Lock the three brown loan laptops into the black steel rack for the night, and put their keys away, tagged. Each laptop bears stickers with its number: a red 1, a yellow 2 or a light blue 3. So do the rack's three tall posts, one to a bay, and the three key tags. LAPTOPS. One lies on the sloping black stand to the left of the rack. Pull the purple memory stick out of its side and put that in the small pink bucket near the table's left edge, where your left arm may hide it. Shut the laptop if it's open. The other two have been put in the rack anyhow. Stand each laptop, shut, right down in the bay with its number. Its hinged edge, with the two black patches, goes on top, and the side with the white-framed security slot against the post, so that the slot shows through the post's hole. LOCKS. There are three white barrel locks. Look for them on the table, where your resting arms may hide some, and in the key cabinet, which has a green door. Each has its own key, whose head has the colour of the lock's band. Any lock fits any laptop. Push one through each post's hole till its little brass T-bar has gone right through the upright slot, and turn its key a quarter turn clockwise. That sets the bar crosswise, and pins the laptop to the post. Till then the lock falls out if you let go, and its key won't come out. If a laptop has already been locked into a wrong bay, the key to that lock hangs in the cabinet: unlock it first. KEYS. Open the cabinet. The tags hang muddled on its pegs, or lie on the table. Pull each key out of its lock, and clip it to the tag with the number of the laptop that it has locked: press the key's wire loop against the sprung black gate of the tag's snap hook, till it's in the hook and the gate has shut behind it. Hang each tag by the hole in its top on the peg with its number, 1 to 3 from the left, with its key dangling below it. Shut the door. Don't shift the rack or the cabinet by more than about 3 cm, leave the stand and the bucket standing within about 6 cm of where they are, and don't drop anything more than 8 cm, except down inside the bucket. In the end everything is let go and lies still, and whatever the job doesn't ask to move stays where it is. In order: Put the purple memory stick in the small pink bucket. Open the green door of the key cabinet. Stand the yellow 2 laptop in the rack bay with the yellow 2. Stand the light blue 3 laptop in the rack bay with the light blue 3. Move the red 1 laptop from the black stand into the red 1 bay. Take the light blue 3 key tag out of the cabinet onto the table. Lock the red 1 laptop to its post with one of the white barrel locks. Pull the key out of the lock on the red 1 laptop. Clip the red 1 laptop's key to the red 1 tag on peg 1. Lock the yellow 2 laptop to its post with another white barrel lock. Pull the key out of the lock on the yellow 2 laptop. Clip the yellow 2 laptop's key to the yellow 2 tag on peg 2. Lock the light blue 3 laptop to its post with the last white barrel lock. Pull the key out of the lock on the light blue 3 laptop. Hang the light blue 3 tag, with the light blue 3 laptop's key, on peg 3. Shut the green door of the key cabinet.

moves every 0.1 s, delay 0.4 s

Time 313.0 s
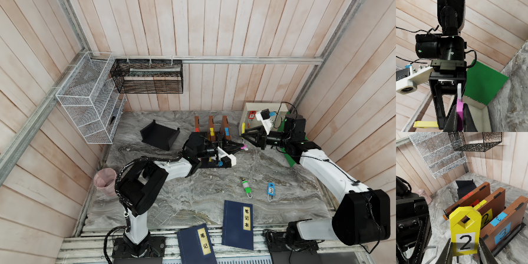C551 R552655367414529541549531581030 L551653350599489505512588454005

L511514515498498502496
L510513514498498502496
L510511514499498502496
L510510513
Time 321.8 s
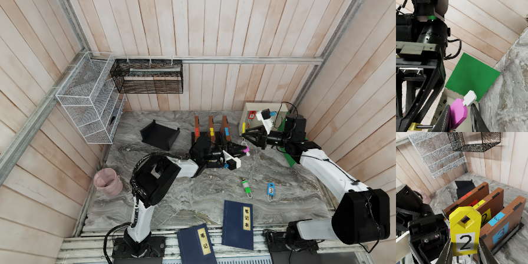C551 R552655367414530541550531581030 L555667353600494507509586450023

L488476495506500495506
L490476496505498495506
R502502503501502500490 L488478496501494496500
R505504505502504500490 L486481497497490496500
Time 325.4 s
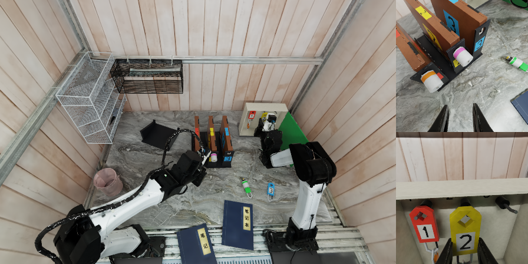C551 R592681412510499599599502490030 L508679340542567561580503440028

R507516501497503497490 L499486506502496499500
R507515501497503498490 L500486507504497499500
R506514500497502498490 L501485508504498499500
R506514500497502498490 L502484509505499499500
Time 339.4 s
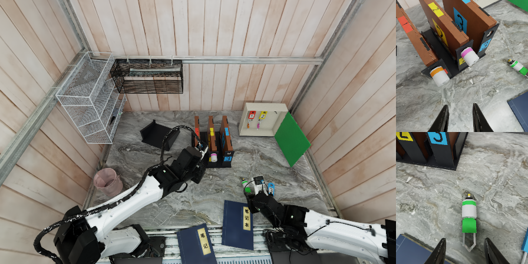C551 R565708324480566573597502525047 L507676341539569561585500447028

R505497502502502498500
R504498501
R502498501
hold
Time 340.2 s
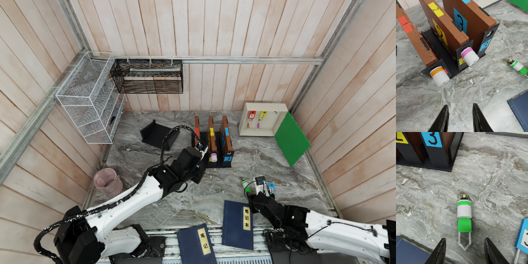C551 R567707324484564575598500521047 L507676341539569561585500447028

R499507504
R497514508500499501493
R495520510500498501493
R495521507500497501500
R492519505500496502500
R490515505501495504500
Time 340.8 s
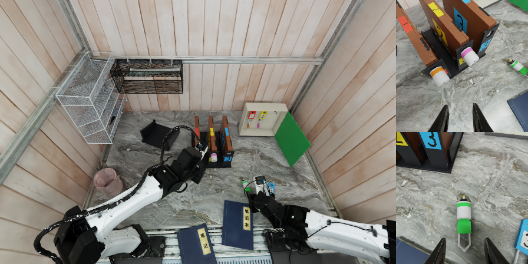C551 R567707326485563576598500520044 L507676341539569561585500447028

R491513506501496505500
R493513504500496504500
R492510504500496504500
R492510503500495504500
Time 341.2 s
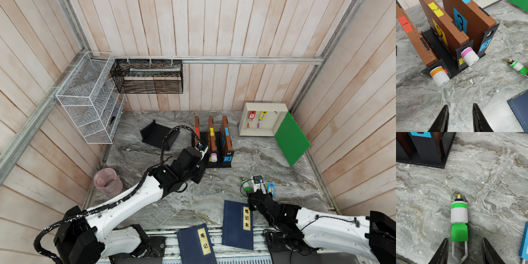C551 R567713328488565575598497519040 L507676341539569561585500447028

R494511501500495503500
R495509499500496503500
R495508499500496503500
R496507499500496503500
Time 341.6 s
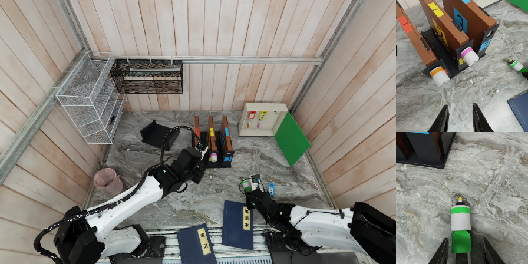C551 R567716331487564575598497519040 L507676341539569561585500447028

R497508498499496502500
R498507496499496502500
R498505496499496502500
R499506495499497501500
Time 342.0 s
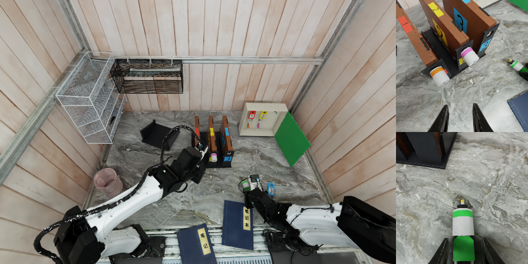C551 R566718332486564576598498519040 L507676341539569561585500447028

R500506494498497501500
R500507494498497500500
R500506495498497500500
R499503497
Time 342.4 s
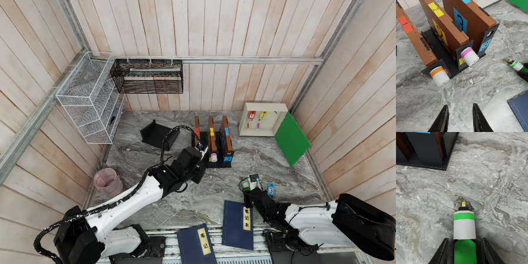C551 R565718332485563576598499520040 L507676341539569561585500447028

R499501499
hold
hold
hold
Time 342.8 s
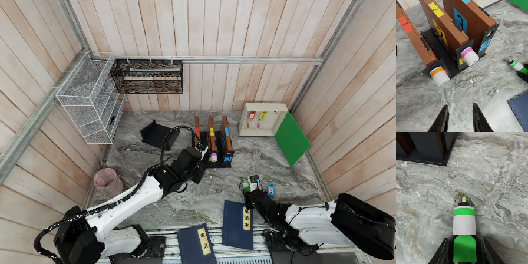C551 R565719331483564575598500522040 L507676341539569561585500447028

R501500500500500500460
R501500500500500500460
R500500500500500500477
R500500499500500500477
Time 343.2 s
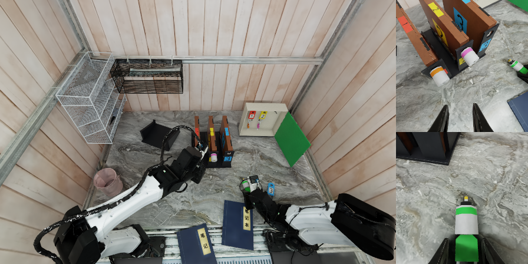C551 R565719331483564575597500523040 L507676341539569561585500447028

R500500499500500500477
R500497499
R500495500
R501488500
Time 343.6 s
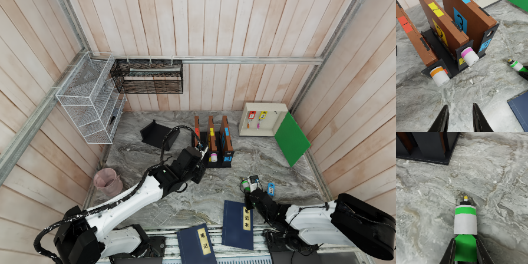C551 R565719331483564575597500523023 L507676341539569561585500447028

R500483500
R499477500
R498474502
R499480501
R501487500498501497490
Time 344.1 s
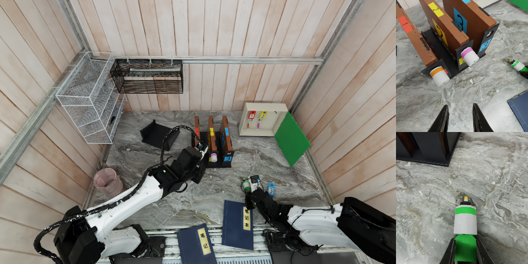C551 R566717330482564575597501523023 L507676341539569561585500447028

R501494499498501497490
R500495500
R498492503
R496489505
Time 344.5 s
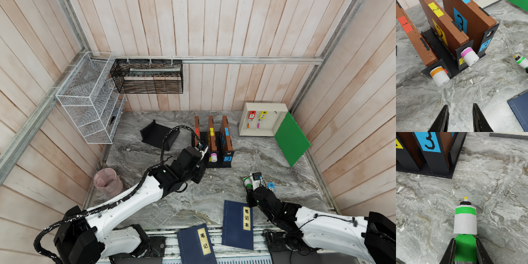C551 R565710331481563575597501523023 L507676341539569561585500447028

R495488505502501502490
R495488505502501502490
R495489505502501502490
R498494503
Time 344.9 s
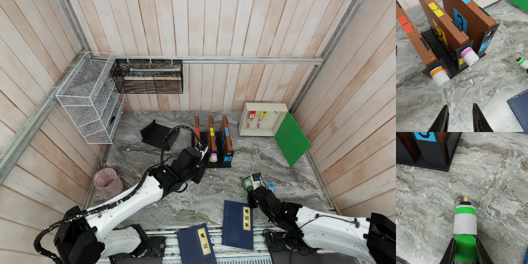C551 R567712330484566573597498523023 L507676341539569561585500447028

R500498501
hold
hold
hold
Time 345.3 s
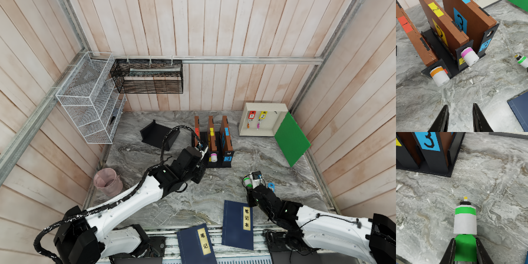C551 R565709331482564574597500523023 L507676341539569561585500447028

hold
hold
hold
hold
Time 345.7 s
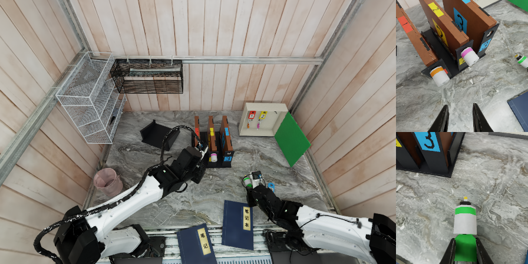C551 R566709331483565574597500522023 L507676341539569561585500447028

R496497502
R493494503500502500490
R485487507500504500490
R480482509501506500490
R472474513501508499490
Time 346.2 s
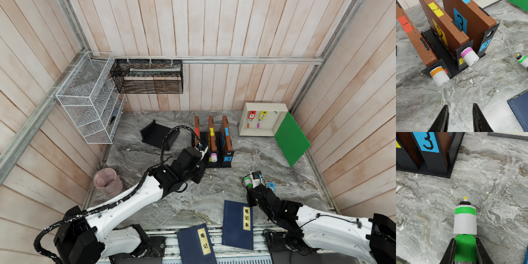C551 R565709331483564575598500522023 L507676341539569561585500447028

R468469515501511498490
R469469519500512498490
R474472522500513497490
R489485518499511496490
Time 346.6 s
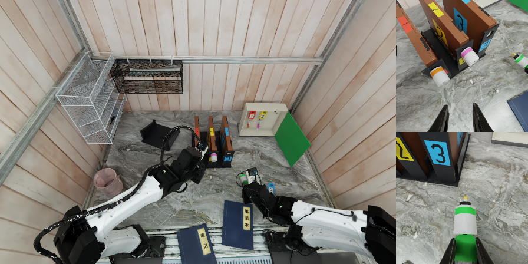C551 R557702334484563576598500520023 L507676341539569561585500447028

R499495512499508495490
R506503507498505494490
R507504506498504494490
R504502506499503495490
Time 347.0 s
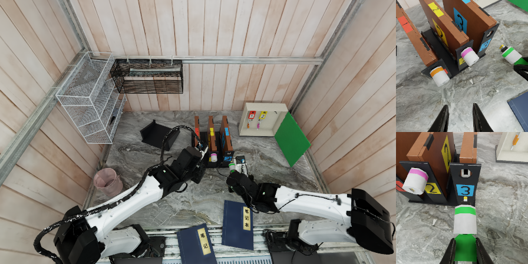C551 R543690342490561578599503510023 L507676341539569561585500447028

R504502508499502496490
R506503509499502497490
R506504510499502497490
R505504507499501497490
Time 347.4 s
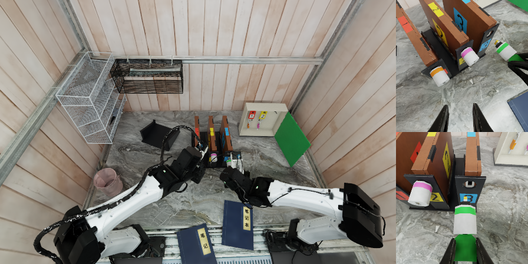C551 R542689343493562578600501508023 L507676341539569561585500447028

R503504504499500497490
R502504502499499497490
R502504502499499497490
R502504502499499497490
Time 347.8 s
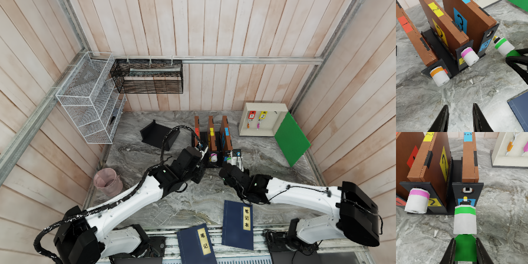C551 R542689345496562578600500505023 L507676341539569561585500447028

R502504502499499497490
R502503501
R501502501
hold
hold
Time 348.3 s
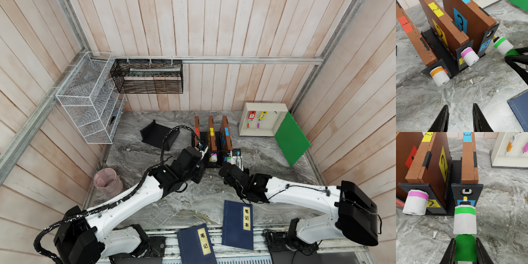C551 R543689346497563578600499505023 L507676341539569561585500447028

hold
hold
hold
R499501501
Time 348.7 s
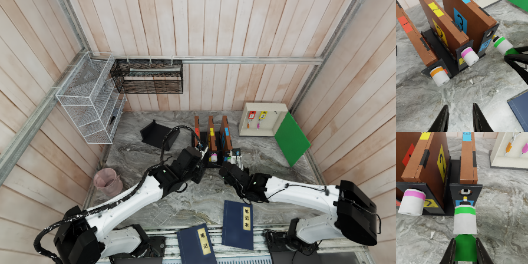C551 R543689346497563578600497506023 L507676341539569561585500447028

R499501502
R499501504
R499500504
R498498505
R497498505
R497498506
R497498506
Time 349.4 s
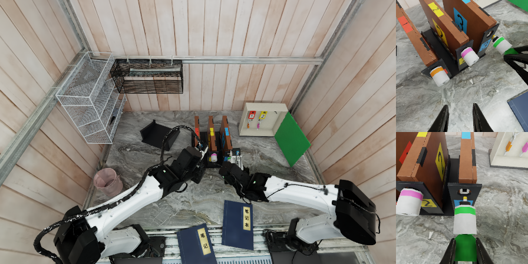C551 R544690347498563577600496505023 L507676341539569561585500447028

R497498506
R496498506
R496497505
R496498505
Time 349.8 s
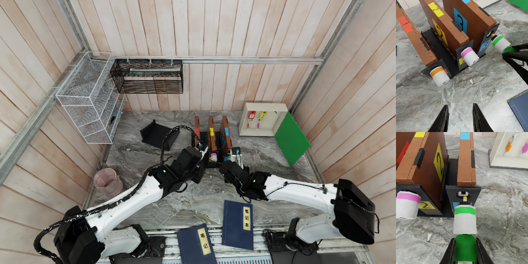C551 R544690348498564577600496505023 L507676341539569561585500447028

R497497506
R497498506
R497497506
R497497507502500502490
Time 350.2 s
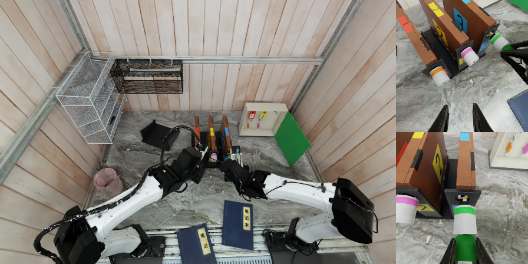C551 R544690350498564577600496505023 L507676341539569561585500447028

R497496507502500502490
R497496507503501503490
R497496507503501503490
R497496507503501503490
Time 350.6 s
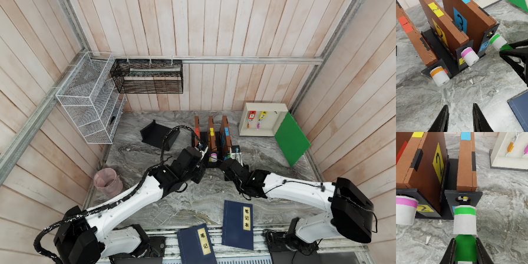C551 R544691350498564576600496506023 L507676341539569561585500447028

R497496507503501503490
R497496507503501503490
R497496506503501503490
R497495506503501503490
R497496507503501503490
R497495505503501503490
R497496503503501503490
R497496502503501503490
R497496500503501503490
R496495499502501503490
R496495498502501503490
R496495500503502503490
R496495501503502503490
R496496502503502503490
R497497502502502503490
R498497502502502503490
R499498502502502503490
